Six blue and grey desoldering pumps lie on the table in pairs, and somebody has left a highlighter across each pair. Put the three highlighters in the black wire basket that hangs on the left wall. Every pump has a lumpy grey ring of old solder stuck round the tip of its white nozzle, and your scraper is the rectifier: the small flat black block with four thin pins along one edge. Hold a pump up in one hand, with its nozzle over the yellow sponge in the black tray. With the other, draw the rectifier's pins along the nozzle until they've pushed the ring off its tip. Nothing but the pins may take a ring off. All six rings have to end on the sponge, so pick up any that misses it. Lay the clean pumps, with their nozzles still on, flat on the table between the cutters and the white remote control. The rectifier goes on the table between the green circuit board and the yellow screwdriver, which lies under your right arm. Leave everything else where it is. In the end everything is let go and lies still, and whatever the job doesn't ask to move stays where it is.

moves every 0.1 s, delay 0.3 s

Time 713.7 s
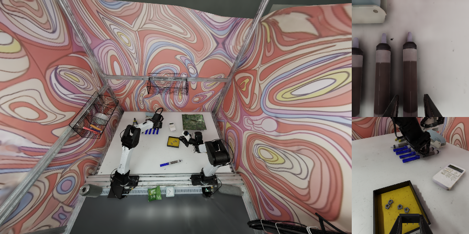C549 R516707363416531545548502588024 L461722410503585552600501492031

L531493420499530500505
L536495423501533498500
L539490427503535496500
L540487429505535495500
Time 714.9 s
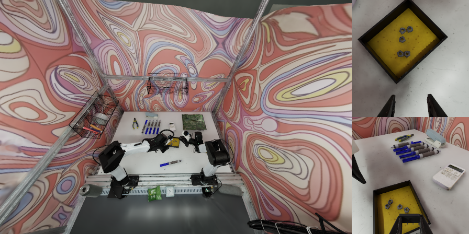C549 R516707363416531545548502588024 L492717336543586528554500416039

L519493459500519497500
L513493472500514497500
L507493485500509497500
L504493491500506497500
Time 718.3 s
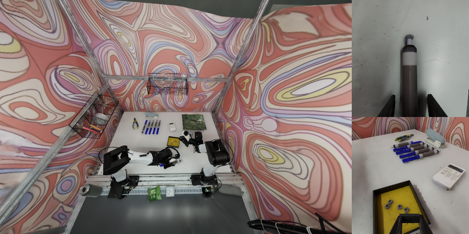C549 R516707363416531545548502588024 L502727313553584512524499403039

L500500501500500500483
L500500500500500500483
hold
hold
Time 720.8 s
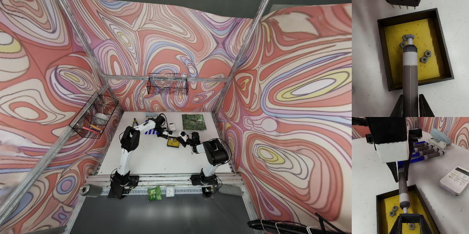C549 R507708361416532544546501589024 L486719371549586484463503407018

R484496502 L497491485492505497490
R489495503 L499491487492504497490
R492495503 L500491489493502496490
R495495503 L500492489493502496490
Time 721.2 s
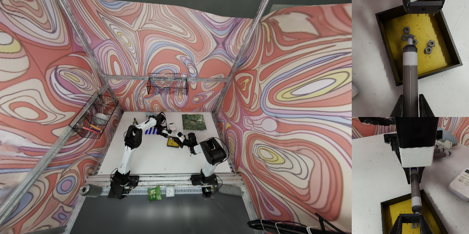C549 R502709360416533544547501588024 L484720371547586480457502410018

R496495502 L499492488493501496490
R496495501 L499493490493501497490
R496496500 L499494492495501498490
R496496500 L500496495497500499490
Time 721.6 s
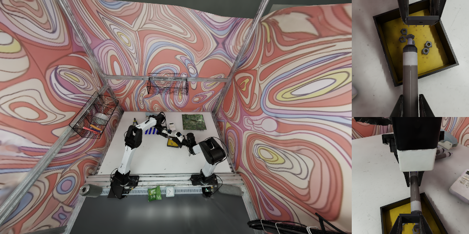C549 R501709361417533545548501588024 L484719370548585477455501410018

R496495500 L500499497
R497496500
R499497500
R499498501
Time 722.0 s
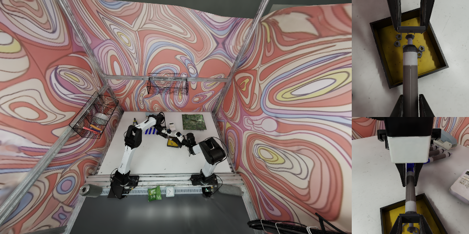C549 R500708361417533545548501588024 L484717368549583474455498411018

hold
hold
hold
hold
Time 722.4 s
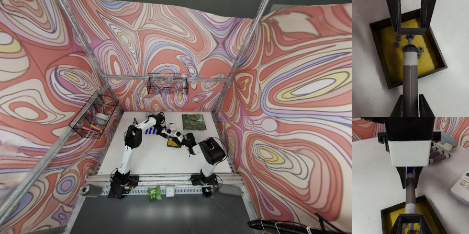C549 R500708361417532545548501588024 L484717368549583473455498411018

hold
R501504500
R502507500
R502510500
R502511500
R502509500
R503508499
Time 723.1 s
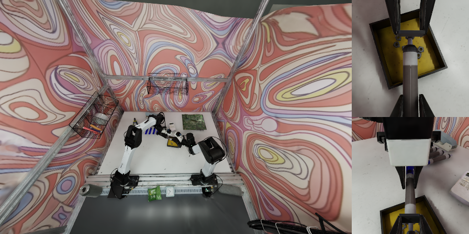C549 R500709361417532545548501588024 L484717368549583473455498411018

R503505499
R503504498
R503504497
R504504497
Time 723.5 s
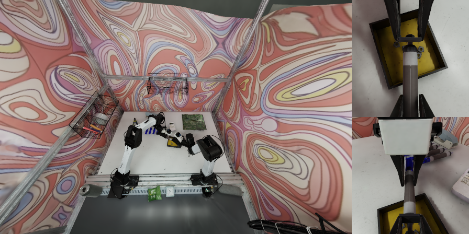C549 R500711362417532545548501588024 L484717368549583473455498411018

R504505497
R504505497
R503505496
R502505495
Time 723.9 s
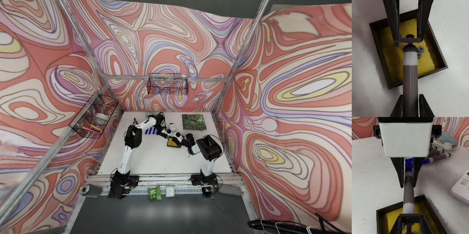C549 R499711362417531546548500588024 L484717368549583473455498411018

R502504496
R501502498
hold
hold
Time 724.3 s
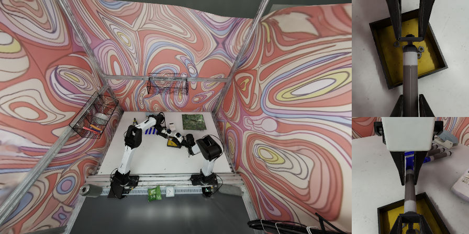C549 R500712361417532545548501588024 L484717368549583473455498411018

hold
R502500499 L499498501
R503500499499500499490 L497498502501500501490
R504501498498501499490 L495497504501499502490
R505500497 L493496505502499503490
R506500496497501498490 L491495506502498503490
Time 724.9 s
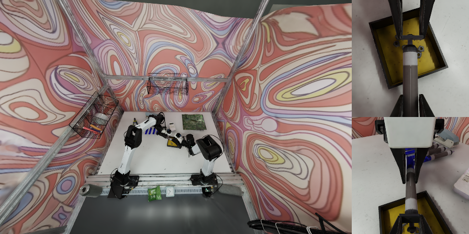C549 R500712361417532545548502588024 L484718368549583474455498411018

R508501496496501498490 L489494508502498504490
R509501496495502498490 L486493510503497505490
R510502495495502498490 L484493513504497506490
R511504495495503497490 L481494514505497507490
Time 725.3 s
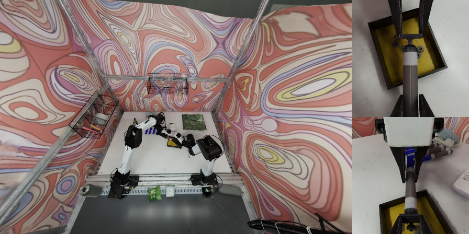C549 R501712360416532544548502588024 L484717368549583473455497411018

R512506494494503497490 L479493516505496508490
R512508494493503496490 L476494518506496509490
R513510494492503496490 L473494520507495509490
R514512493491504496490 L471495521507495510490
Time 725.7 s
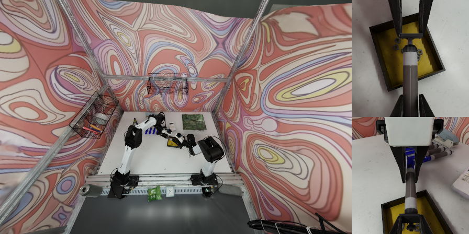C549 R502710360416532544547502588024 L485716367550582472455497411018

R515513492491504495490 L468495523507495511490
R515514492491504495490 L467495524508494512490
R516516492490504495490 L465496525508494512490
R515519492489504495490 L464500525508494512490
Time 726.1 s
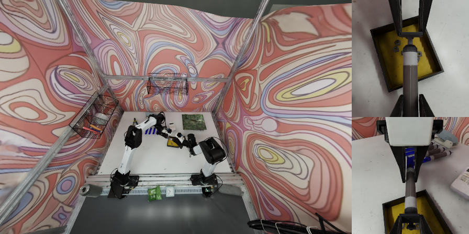C549 R502709359416532544548502588024 L485715367550582472455496411018

R515520492489504495490 L463500526509494513490
R515520493489505495490 L463500527509494513490
R515520493490505495490 L463500527509494513490
R515520493490505495490 L463500527509494513490
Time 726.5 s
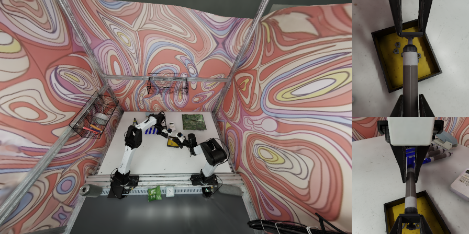C549 R503708359416532544547502588024 L486714367550582471455496411018

R515521493490505495490 L463501527509494513490
R515521493489505495490 L462501527509494513490
R515521494490505495490 L462501527509494513490
R515521494489505495490 L463501527509494513490
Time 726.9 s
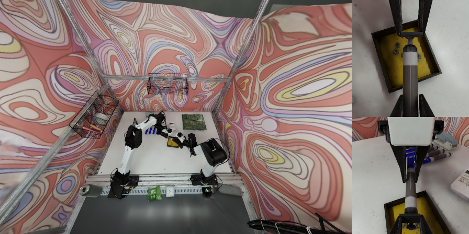C549 R503708359416532544547502588024 L486713367550582471455496411018

R515521494489505495490 L463501527509494513490
R515522493489505495490 L461501528510493513490
R516524493489506494490 L460501529510493513490
R517526493488506494490 L458500529510493514490
R518527493488507494490 L456500530511493514490
R519528492488507493490 L456500530511493514490
R519529492487508493490 L455500530512492515490
R519530492487508493490 L454500531512492515490
R519530492487507493490 L454500531512492515490
R519530492487507493490 L454500531511493515490
R519531492486507493490 L454500531511493515490
R519531492486507493490 L454500531511493515490
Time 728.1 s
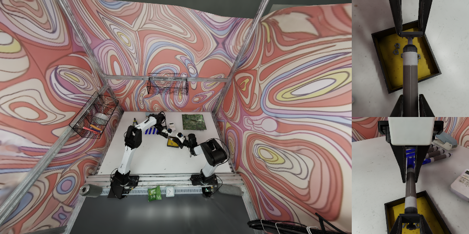C549 R503707359416531544547502588024 L486713367550582472455497411018

R519531492486507493490 L454500531511493515490
R519530492486507493490 L454500531511493515490
R519530492486507493490 L454500531511492515490
R519530492486507493490 L454500531511492515490
R519530492486507493490 L454500531511493515490
R516529493487507494490 L457501529510493514490
R514528494488506494490 L461502526510494513490
R511526496490506495490 L466503523509495511490
R508524498491505496490 L470504520508495510490
R505522499493504496490 L474504518507496508490
R502517501494504497490 L479503515505497506490
R500513502496503498490 L484501512504498505490
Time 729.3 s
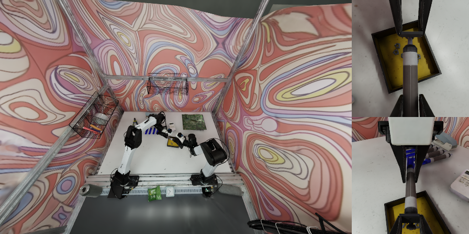C549 R503708359416531544547501588024 L486714367550582472455497411018

R498510503497503499490 L489501509503498502490
R497508504498503499490 L492501507503499501490
R496505505498503499490 L495501505502499500490
R497503506499503499490 L497499504
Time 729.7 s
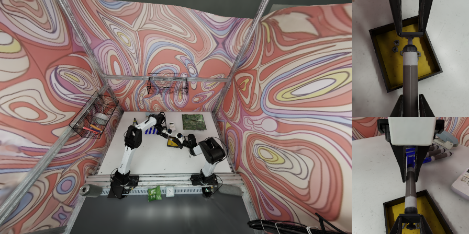C549 R502710359416531544547501588024 L485715367548583473455497411018

R498501506 L498498503501500499490
R498500506 L498497503
R498499506 L498497503
R498499506 L498496503
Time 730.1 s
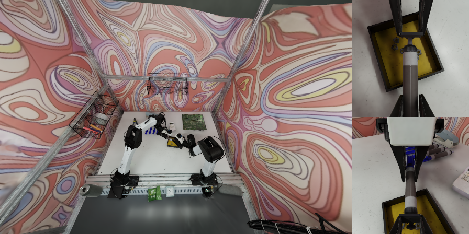C549 R502711359416532545548501588024 L485716367548583473455497411018

R498499506 L498496503
R498499505 L498497502
R499500504 L499496502
L501497501
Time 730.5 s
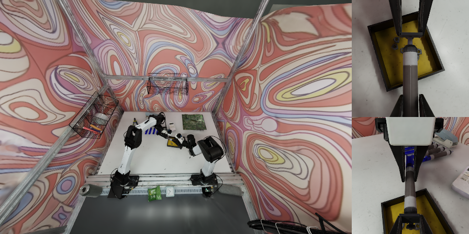C549 R501711360417532546548501587024 L484716367548583473456497410018

L502497500
L502497499
L502497499
L502497499
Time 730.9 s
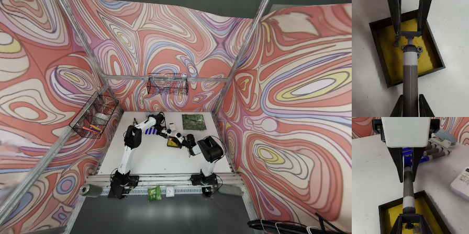C549 R501711361417532546549501587024 L484716368549583474456497410018

L502497499
L502497499
L501497499
L501497500
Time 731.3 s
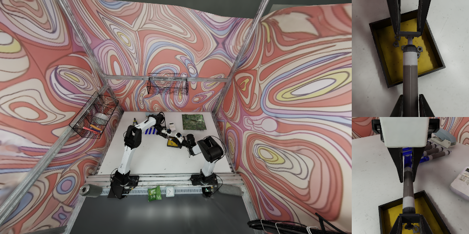C549 R501711361418532547550501587024 L484716368549583474456498410018

L500498500
hold
hold
hold
hold
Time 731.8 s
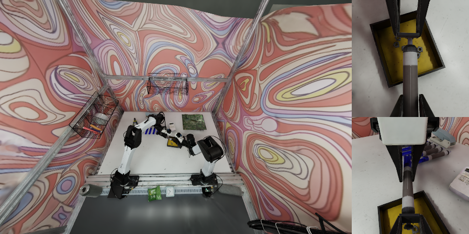C549 R501711361418532547550501587024 L484716368549583474456498410018

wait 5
R499502498
R498503498
R498503498
R497504498
R497504498
R498503498
hold
hold
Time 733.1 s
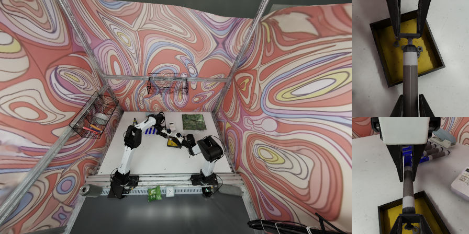C549 R501712361418533546549501587024 L484716368549583474456498410018

hold
hold
hold
hold
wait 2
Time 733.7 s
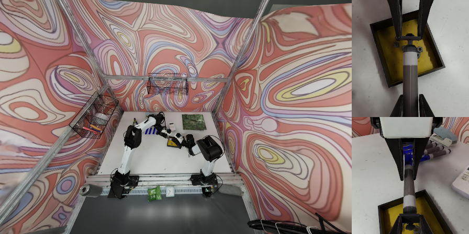C549 R500712361418533546550501587024 L484716368549583474456498410018

R501500498 L499499500500499500490
R502501497 L498499502500499501490
R504502497498500500490 L496499503501498502490
R505503497 L495498504501498503490
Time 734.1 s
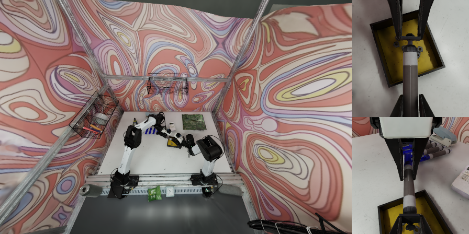C549 R500712361418533547550501587024 L484716368549583474456498410018

R507503496497501499490 L493498506502498503490
R508504495496501499490 L491497507503498504490
R509505494495501498490 L489497508503497505490
R509507494494501498490 L487497511504497506490
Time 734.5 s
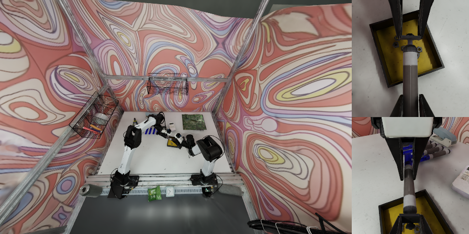C549 R501712360418532547550501587024 L484716368549583473456497410018

R511510494493501497490 L485499512504497506490
R512512493492501497490 L483500514504496507490
R514514493492502496490 L481500516505496508490
R515515492491503496490 L479500517505495509490
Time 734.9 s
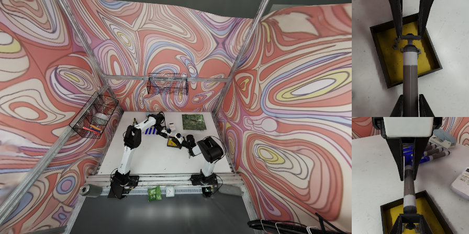C549 R501711360418532547550501587024 L484714367549583473455497411018

R516517492491503495490 L477500519506495510490
R517519492490503495490 L474501521507495511490
R517520493490503495490 L472501523508494512490
R518522492489503495490 L471502524508494513490
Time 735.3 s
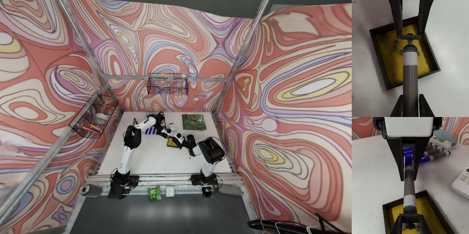C549 R501710359418532547550501587024 L485714366550582472455496411018

R517523492489503495490 L470503524508494513490
R517524492489504494490 L470503524508494513490
R517525492489504494490 L469504524507494513490
R516525492489504494490 L469504524507494513490
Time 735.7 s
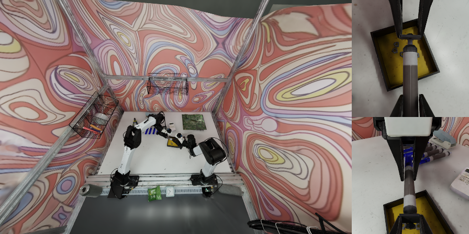C549 R502709359417531547549502587024 L485713366550582472455497411018

R516525492489503494490 L469505524508494512490
R516526492489503494490 L469506524508494512490
R516527492488503494490 L469507524508494512490
R516527492488504494490 L469507524508494512490
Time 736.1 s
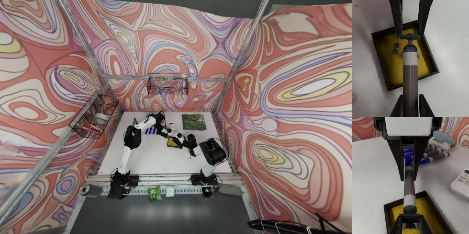C549 R502708359417531547549501587024 L485712366550582472455497411018

R516527492488504494490 L469507524508494512490
R516527492489504494490 L469507524508494512490
R517528492488504493490 L467506525508494513490
R518529491487504493490 L464505526509494514490
R520530490486504492490 L461504527509493515490
R520529491486505492490 L461502527509493515490
R511512496493502494490 L473500518507496513490
R507501501498501496490 L483502510505498511490
R506497503 L488503506504499510490
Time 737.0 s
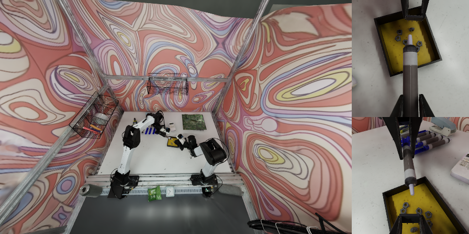C549 R507717356422543545554510584024 L476712373546586479461499408018

R505495504 L489504505503499509490
R504494505503501499490 L490504505503499508490
R502492506504500500490 L491504505503499508490
R502491506504500500490 L492504505503499507490
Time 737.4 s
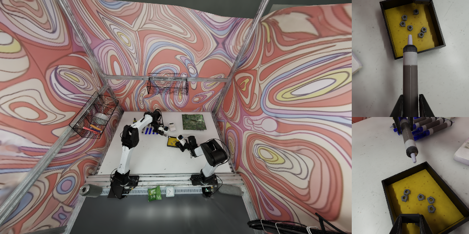C549 R508719354423547543554512583024 L475712373543588481462499408018

R502491506504500500490 L492504505503499507490
R502491506504500500490 L492504505503499507490
R501492505504500500490 L493503504502499506490
R500494504 L495502503502500505490
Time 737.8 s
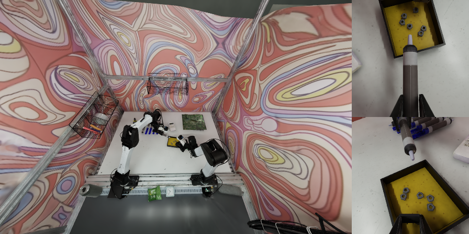C549 R508719354424548544555512583024 L474712374542589481462499408018

R499496503 L498501502501500503490
R499497503
R499497503 L500502500
R500498503 L500502500
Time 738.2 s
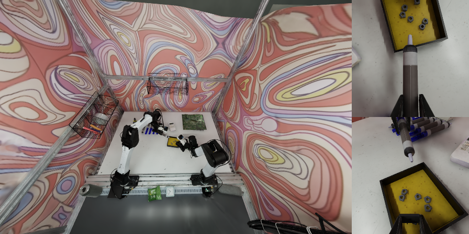C549 R509718355424547545555510583024 L472712375538591484462499407018

R500499501 L500502500
L500503500
L500503499
L500503499
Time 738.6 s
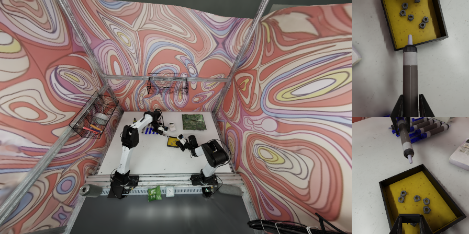C549 R509717356424546545555509583024 L472712375537591484462499407018

L500503500
L500503500
L500503500
L500503500
L500503500
L500503499
L501503499
L501503499
L500503499
L500503500
R505491497 L496493502
R511482495 L491484505
R523479497497498494490 L491482514500486498490
R534486498493494487490 L491485523501472497490
R547503504486489474490 L494493530501454495490
R557518505480485464490 L501490540505443494490
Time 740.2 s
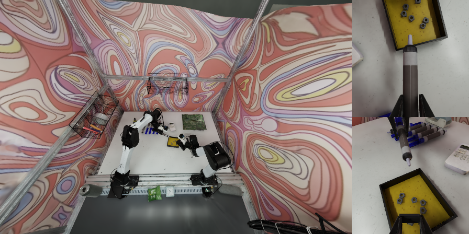C549 R513709358425545549557504582024 L471710377538591485467498406018

R563531501474482457490 L506483550510435493490
R567540493470480453490 L507480561513431493490
R571542488468480452490 L505482565514428493490
R573537485469480451490 L505483565514427493490
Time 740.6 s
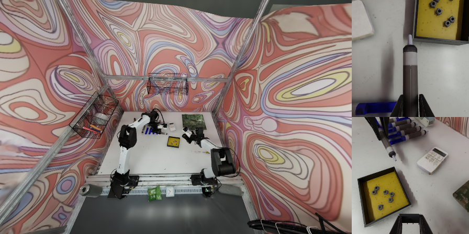C549 R530704372440568542551492586024 L469715383541591502518494402018

R572533485470481453490 L504482564515426494490
R571530487471482454490 L501480565515425494490
R557534483475486464490 L498487561515431494490
R543539479478489473490 L495496557514437495490
